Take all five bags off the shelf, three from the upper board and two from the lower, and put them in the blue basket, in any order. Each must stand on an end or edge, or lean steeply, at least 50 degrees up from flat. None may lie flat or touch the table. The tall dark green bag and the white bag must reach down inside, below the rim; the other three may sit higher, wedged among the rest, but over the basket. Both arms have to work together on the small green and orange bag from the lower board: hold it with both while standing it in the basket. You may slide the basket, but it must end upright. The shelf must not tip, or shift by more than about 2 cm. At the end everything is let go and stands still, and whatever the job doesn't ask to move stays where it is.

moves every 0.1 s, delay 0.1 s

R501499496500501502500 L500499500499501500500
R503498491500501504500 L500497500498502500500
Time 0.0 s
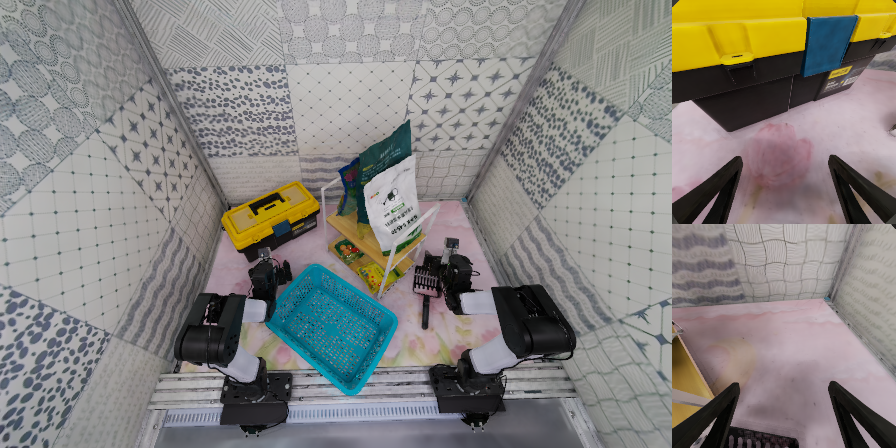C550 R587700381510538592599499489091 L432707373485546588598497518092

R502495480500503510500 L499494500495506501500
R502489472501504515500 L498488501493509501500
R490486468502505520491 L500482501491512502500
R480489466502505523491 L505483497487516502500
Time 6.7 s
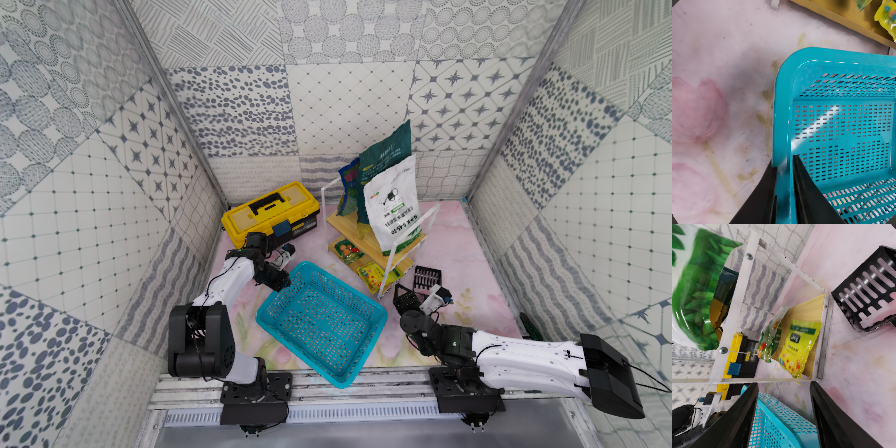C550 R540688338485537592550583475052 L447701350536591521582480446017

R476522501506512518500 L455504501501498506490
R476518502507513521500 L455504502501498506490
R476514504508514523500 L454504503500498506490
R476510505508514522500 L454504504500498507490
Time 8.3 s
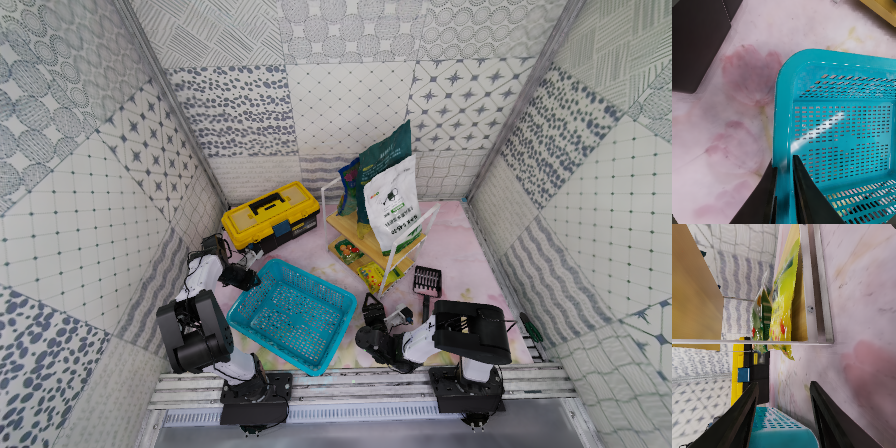C550 R520707340489528595520595474052 L423701351534590525587479456017

R508504505501503497500 L488503501500501507490
R508502504501503497500 L489503501500501507490
R509502503501502497500 L490503501500501506490
R510503502501502497500 L490503501500501506490
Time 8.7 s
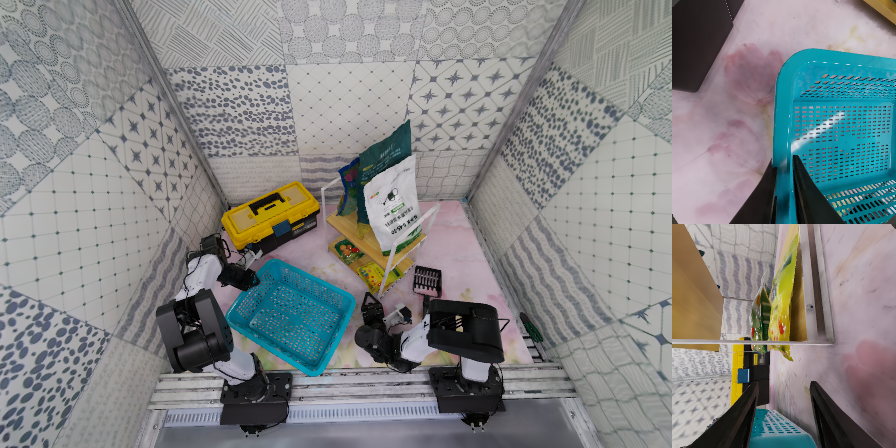C550 R520707340489527596519595475052 L423701351534591525587480456017

R510504502501502496500 L491503501500501506490
R510505501500502496500 L492503501500501506490
R509504500500502496500 L493503501500500505490
R506502500 L493503501500500505490
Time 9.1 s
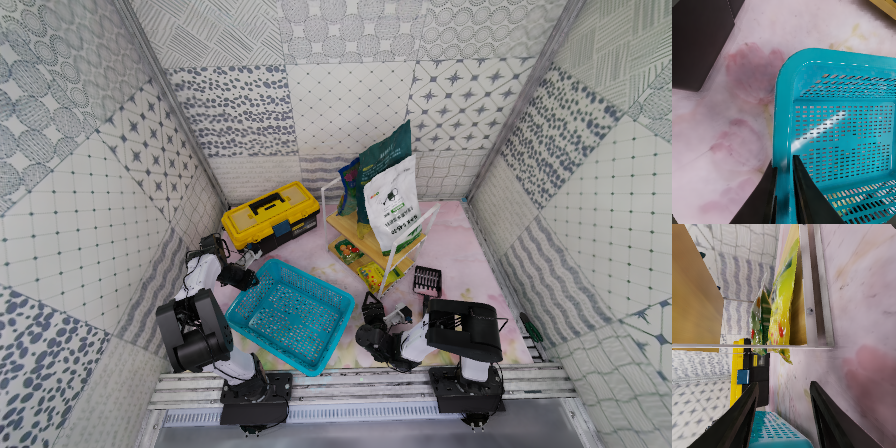C550 R521708341491527596520595475052 L422701351533591525587480455017

R504502500 L493503501500500505490
R503501500 L493503501500500505490
R502502500 L493503501500500505490
R501501500 L493503501500500505490
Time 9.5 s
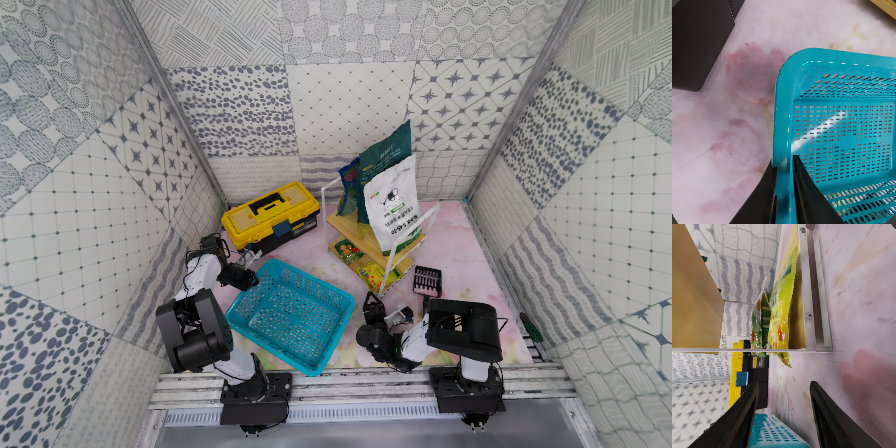C550 R522708341492527596522595475052 L422701351533591525587480455017

L493503501500500505490
L493503501500500505490
L493503501500500505490
L493503501500500505490
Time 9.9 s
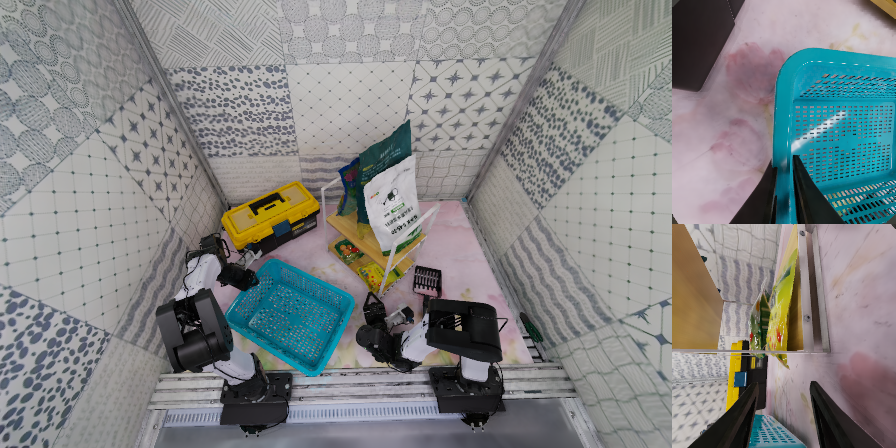C550 R522708341492527596523594475052 L422701351533591525587480455017

R499500501 L493503501500500505490
R499500503 L493503501500500505490
R499500507 L494503501500500505490
R498501510 L494503501500500505490
R495501514501499503500 L493503501500500505490
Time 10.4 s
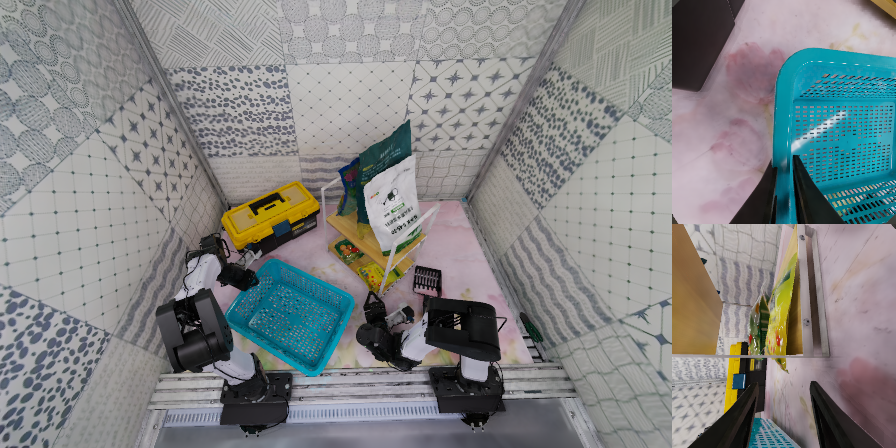C550 R524709343495527596524594475052 L422701351533591525587481455017

R492501517501498504500 L494503501500500505490
R489500519501497504500 L494503501500500505490
R487497520501497505500 L494503501500500505490
R485495520501496505500 L494503501500500505490
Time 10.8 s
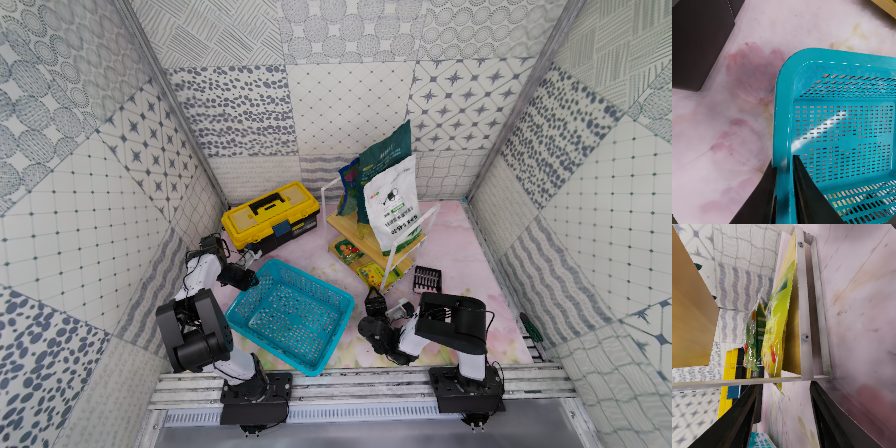C550 R525711348497527596524594475052 L422701351533591525587481455017

R487495521500496505500 L494503501500500505490
R489496514500496504492 L494503501500500505490
R491498508500496503492 L494503501500500505490
R494501502500497502482 L494503501500500505490
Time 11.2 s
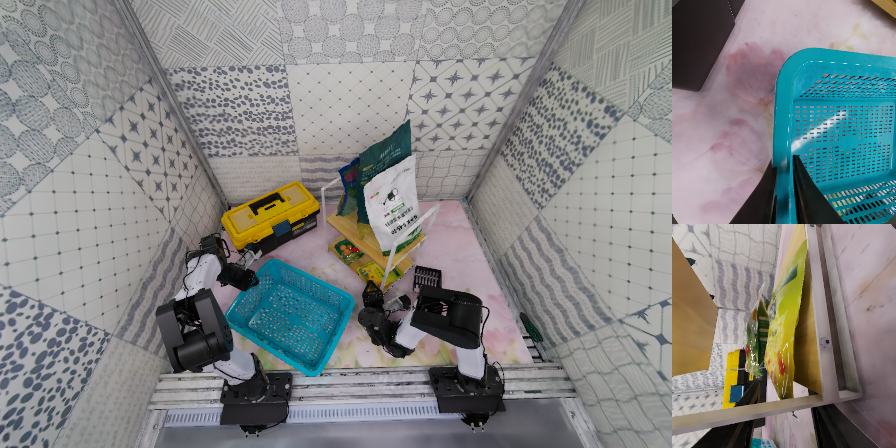C550 R523710353495527596522594475045 L422701351533591525587481455017

R495503500501497502486 L494503501500500505490
R496501500501498503481 L494503501500500504490
R496498500501498503488 L494503501500500505490
R497495499500498503472 L494503501500500505490
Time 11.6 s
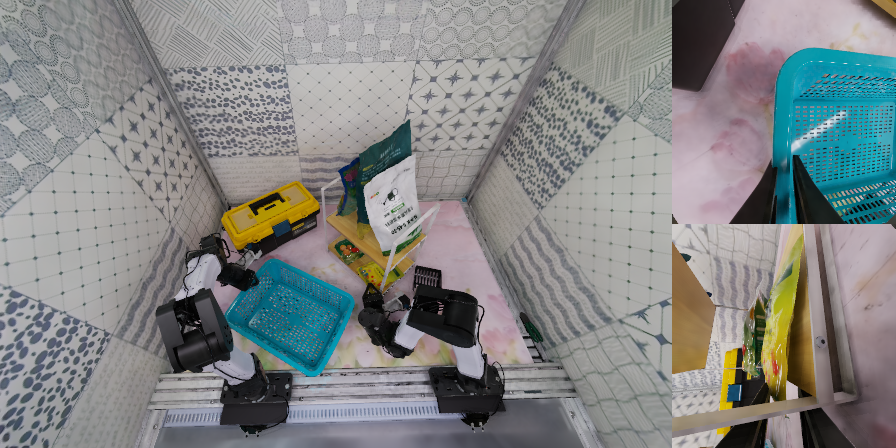C550 R523712353495527596523594475024 L422701351533591525587481455017

R497492499500498503475 L494503501500500504490
R498487498500498502478 L494503501500500504490
R498482498500498502478 L494503501500500504490
R498478499500498502479 L494503501500500504490
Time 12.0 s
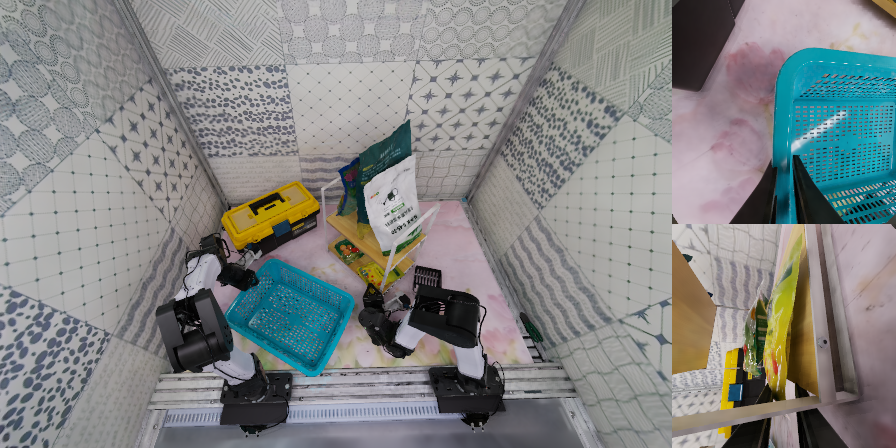C550 R523710353495527596522594475020 L422701351533591525587481455017

R497477499500499502480 L494503501500500504490
R497478499500499502482 L494503501500500504490
R497479499500499502484 L494503501500500504490
R496481500501499504484 L494503501500500504490
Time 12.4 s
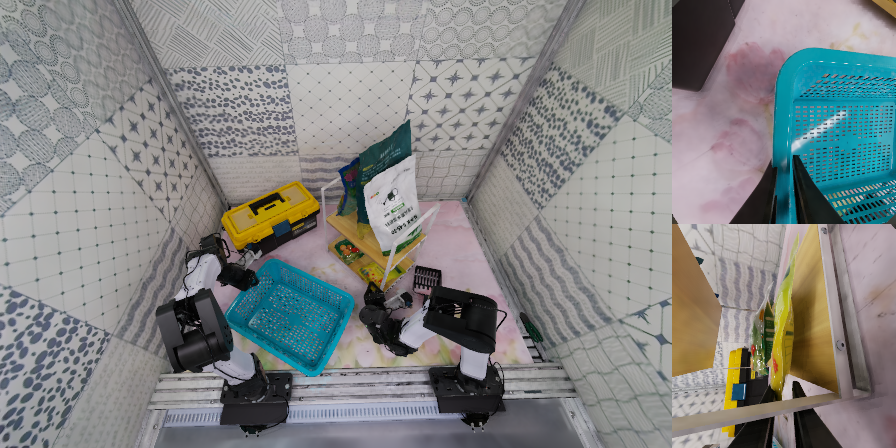C550 R523706352495528596525593474015 L422701351533591525587481455017

R496483501502499504485 L494503501500500504490
R495485501503500505490 L494503501500500504490
R495485501503500506490 L494503501500500504490
R495485501503500506490 L494503501500500504490
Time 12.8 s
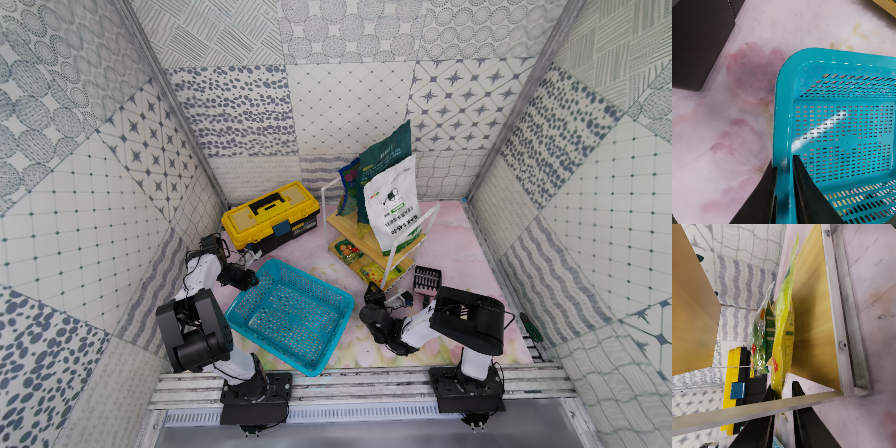C550 R523705352494529595526593473015 L422701351533591525587481455017

R495485502503500506490 L494503501500500504490
R496485502503500505490 L494503501500500504490
R496488502503500505490 L494503501500500504490
R497492501502500503490 L494503501500500504490
R497495501 L494503501500500504490
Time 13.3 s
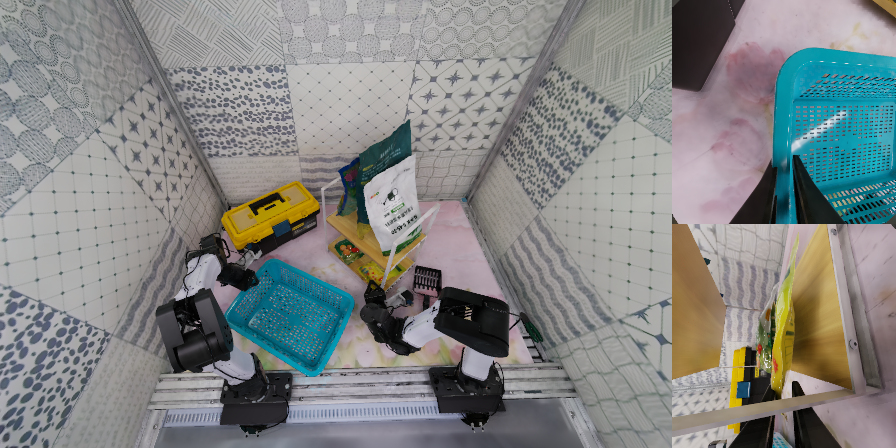C550 R523703352493528596522594475015 L422701351533591525587481455017

R498497501 L494503501500500504490
R499497501 L494503501500500504490
R499497501 L494503501500500504490
R499498501 L494503501500500504490
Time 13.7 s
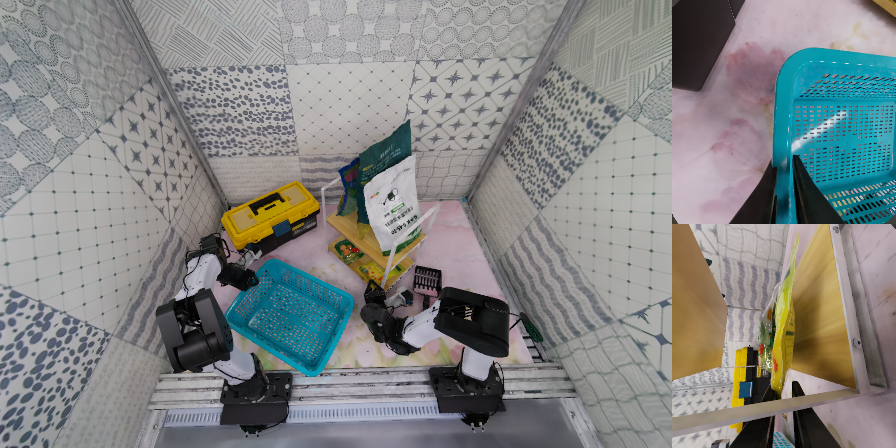C550 R522702352493527596521594475015 L422701351533591525587481455017

L494503501500500504490
L494503501500500504490
L494503501500500504490
L494503501500500504490
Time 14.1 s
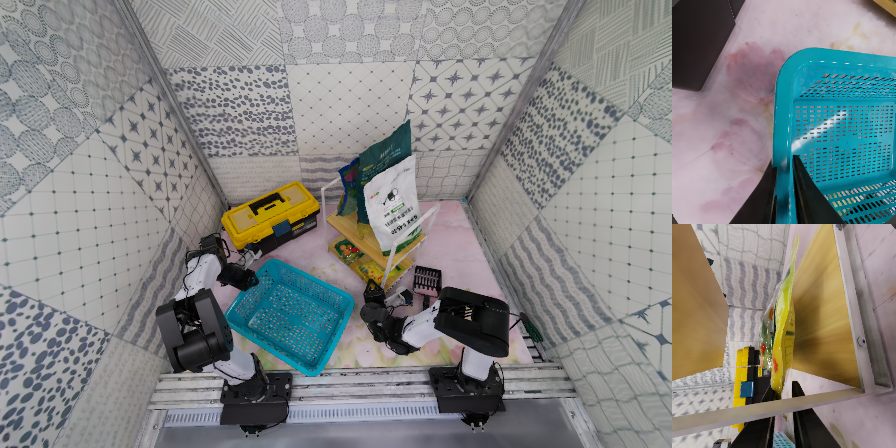C550 R522701353493526596521595475015 L422701351533591525587481455017

R500498499 L494503501500500504490
R498495499 L494503501500500504490
R495487498500499500490 L494503501500500504490
R492481497499498500490 L494503501500500504490
R484474493498491501490 L494503501500500504490
R478472490497484501490 L494503501500500504490
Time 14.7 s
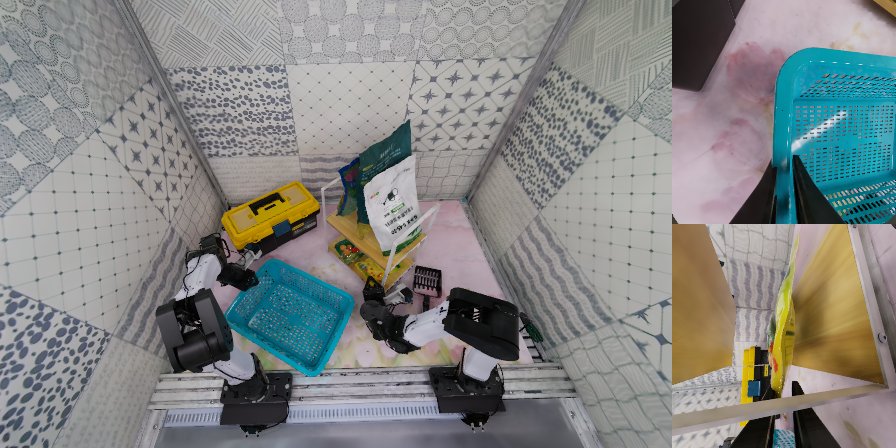C550 R520694353491524597517596477015 L422701351533591525587481455017

R480483490496484499490 L494503501500500504490
R474491482495481498490 L494503501500500504490
R468496473494479496490 L494503501500500504490
R463493465494477497490 L494503501500500504490
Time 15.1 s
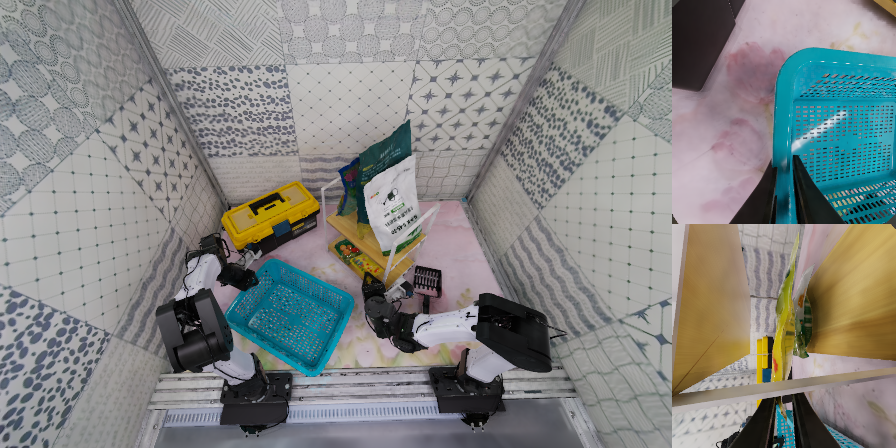C550 R515686349478525594518596479015 L422701351533591525587481455017

R472495474495483498490 L494503501500500504490
R475496473494484497490 L494503501500500504490
R476499468493483495490 L494503501500500504490
R473498460492480494490 L494503501500500504490
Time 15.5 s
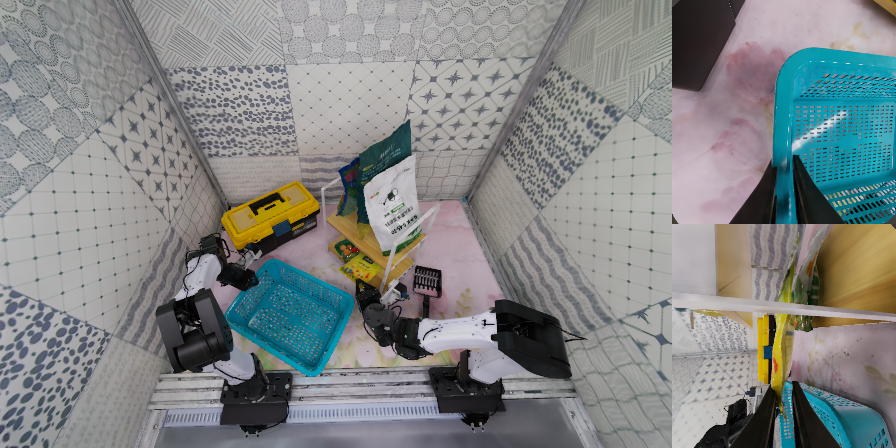C550 R509682341465528589523595479015 L422701351533591525587481455017

R475495454491479493490 L494503501500500504490
R481495454489479491490 L494503501500500504490
R489500462490483490490 L495503501500500504490
R498502464490483486490 L498503498500500504490
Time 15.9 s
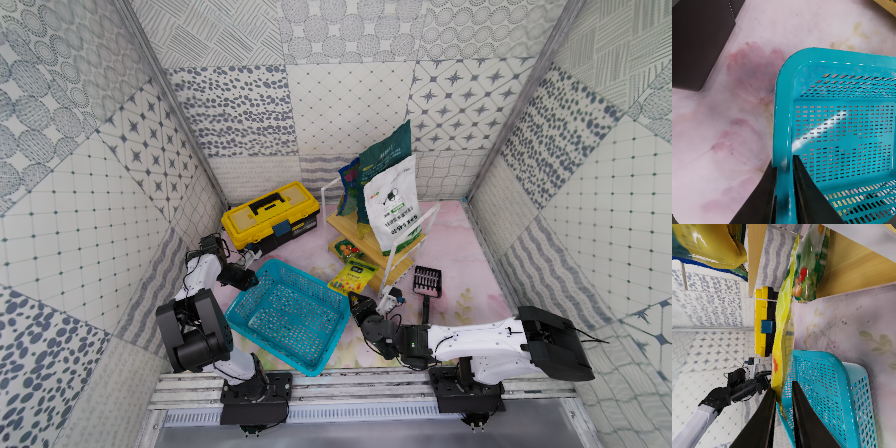C550 R502676328450534580531593479014 L422701351533591525587481455017

R505503462489482482490 L502503496500499504490
R513501460489480479490 L513503489500497503490
R518498460489479477490 L524503481500495503490
R525500463489480475490 L535504474499493501490
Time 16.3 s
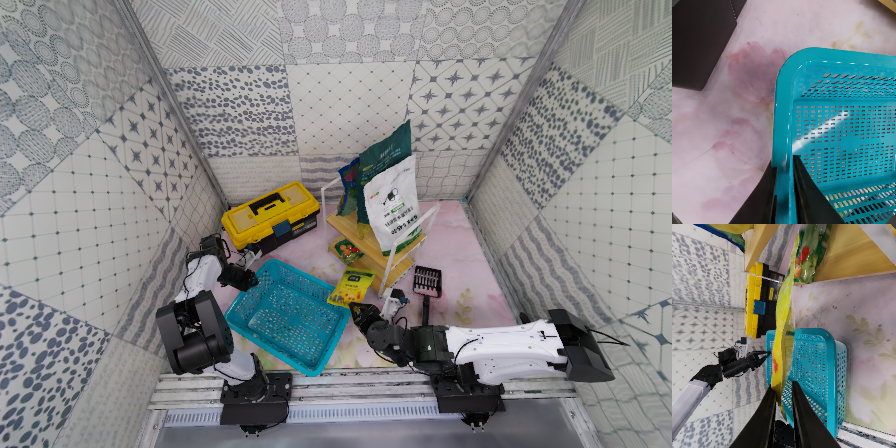C550 R505672318444546569546586479014 L422701350528592527589486456018

R530504464490480472490 L544504470498492498490
R534507465490480470490 L547504469497491495490
R538507466490480469490 L548504468496489493490
R541505467490481469490 L548504466495488491490
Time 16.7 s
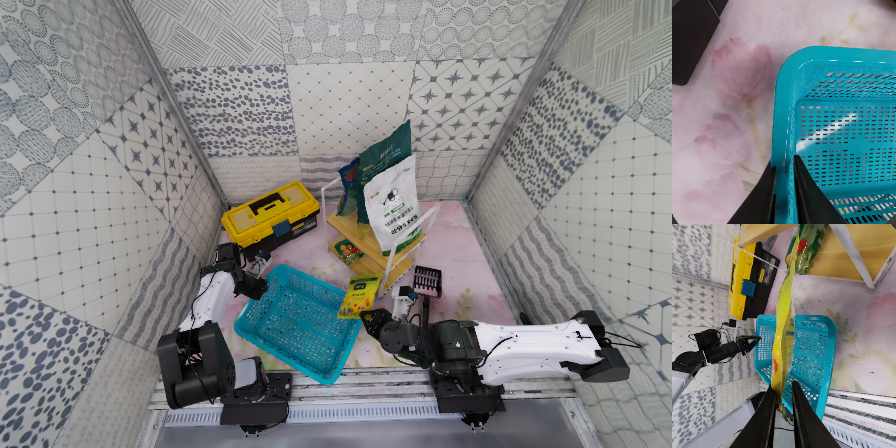C550 R513667310445562556566573484014 L433701343522592531591492459019

R543504468490481469490 L548504464495487490490
R545503469490481469490 L546505460494486489490
R547503470490481469490 L545506456492485488490
R548503470491481469490 L542507452491484487490
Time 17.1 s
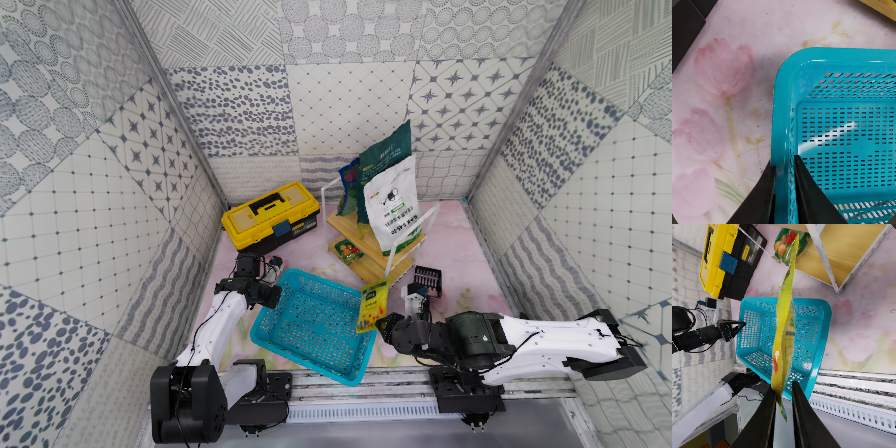C550 R523663303453577543583555493014 L444700338518591538594495467019

R548502470491482469490 L540508450490484487490
R542511474491484471490 L537509447489484486490
R537520478492486473490 L534510445487483487490
R528523484493491478490 L530512445486483487490
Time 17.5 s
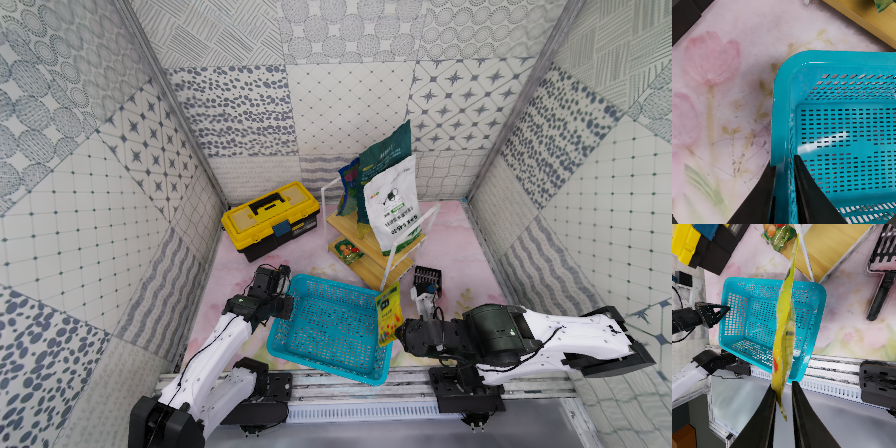C550 R533660298464587534593537504014 L454699330516588545597493478019

R519518488494494484490 L525514447485485489490
R513514491495497489490 L519516450483486490490
R509512492496498491490 L512517458483489492490
R508511493496499492490 L509517460483491492490
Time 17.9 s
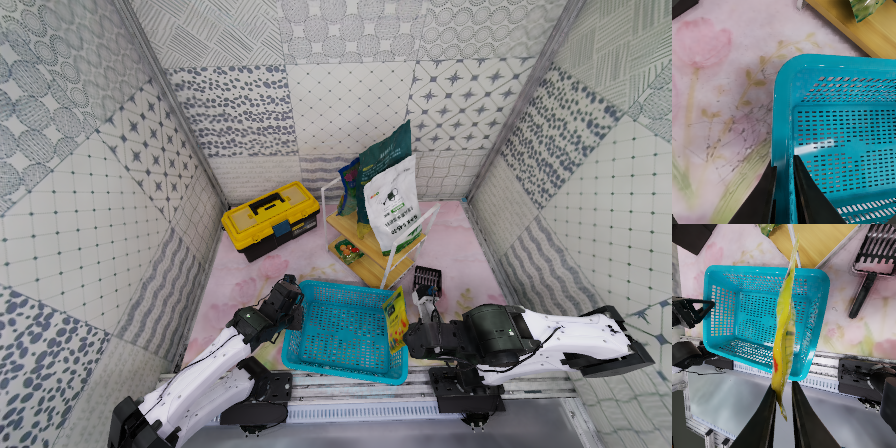C550 R536662296469590531595530508014 L461698323516587548599488488018

R508510494497499492490 L508516462484493493490
R507509495497499493490 L508516463485494494490
R505506496498500496490 L507515464485495494490
R503504498 L506515465485495495490
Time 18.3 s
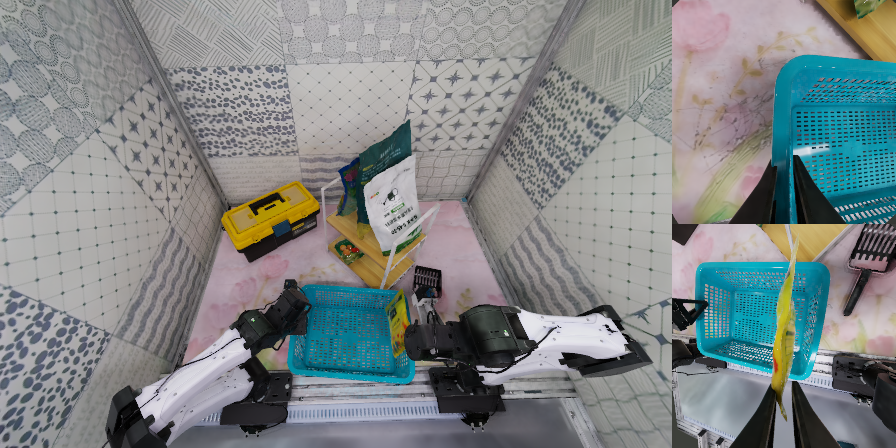C550 R538664295474592528597525508014 L463698320515587547599486494017

R502502499 L505515465485495495490
R501502500 L505515466485495496490
L503514468486496496490
L501514471486497496490
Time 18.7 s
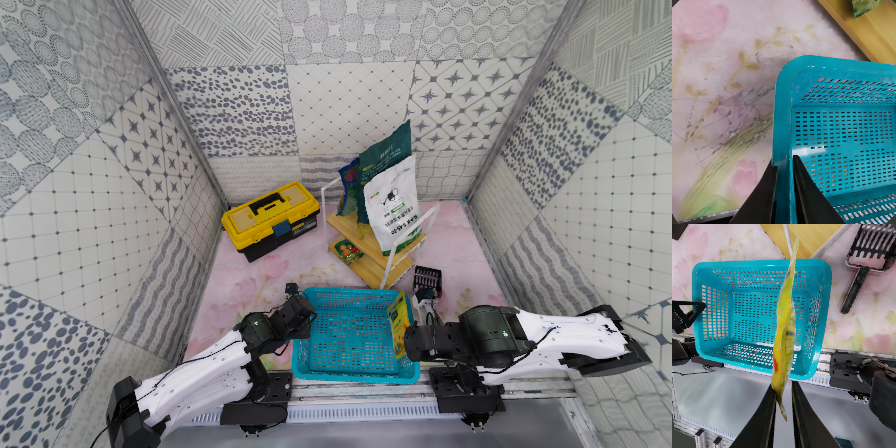C550 R538665295475593528597524508014 L466698317516587547599484497017

L499513474486498497490
L498513475486498497490
L498513475487499497490
L498513475487499497490
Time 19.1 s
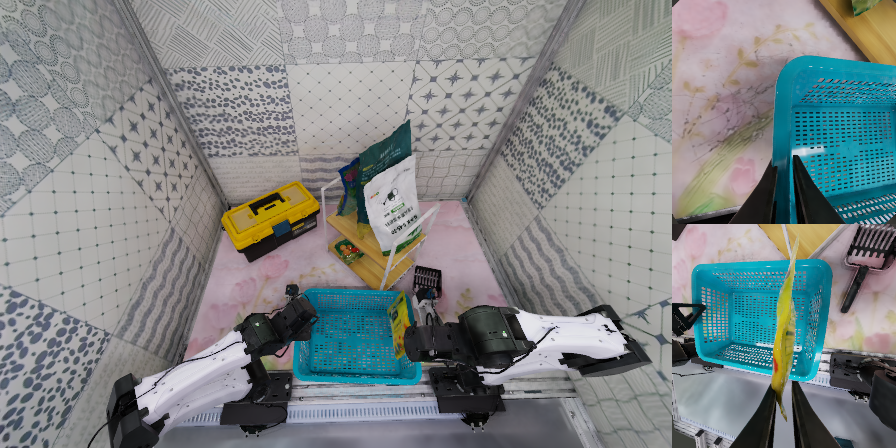C550 R538665295475593528597524507014 L466698317516587547599483498017

L499513476487499497490
L499512479487500498490
L500510482489501498490
L501508485491503499490
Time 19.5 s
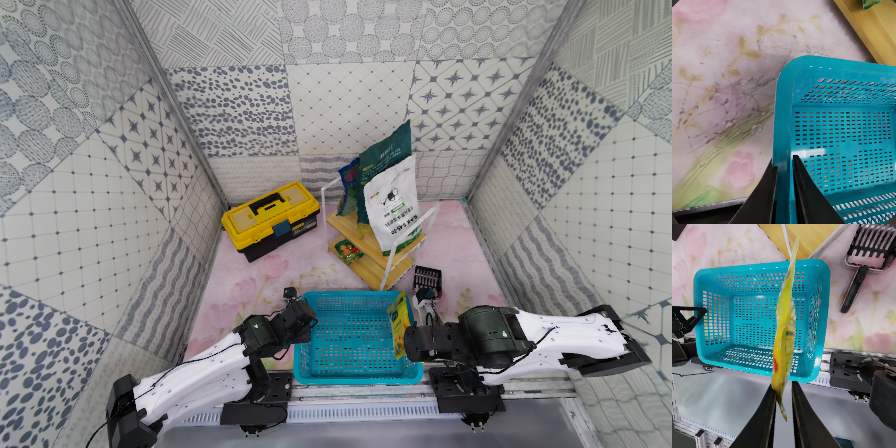C550 R538665295475593528597524507014 L465700314516588544598480503017

L501507487493503500490
L500506489494504500490
L500506491495504501490
L500505492496503501490
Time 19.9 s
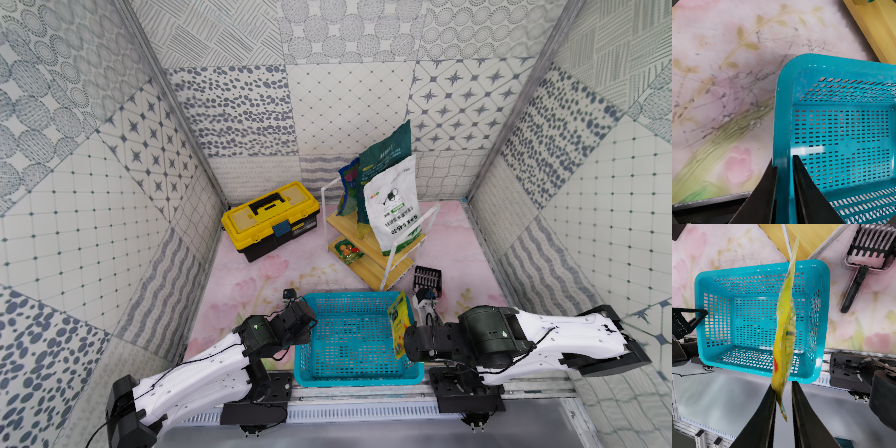C550 R538665295475593528597524507014 L466700313518589542598479503017

L499505493496503501490
L499504494497503501490
L499504495497502501490
L499503496498502501490
